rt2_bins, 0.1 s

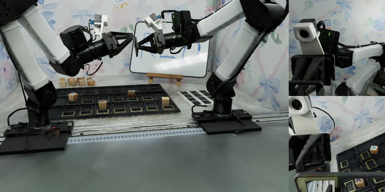R 184 -40 248, 2 99 -14, 89 -8 -45, 11. L 137 4 284, 12 -94 32, -91 3 42, 28. Camera -756 90 373, 93 -15 -32, -16 -99 0

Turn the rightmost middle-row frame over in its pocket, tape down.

0 128 128 129 128 127 128 255 128 127 129 127 128 129 181
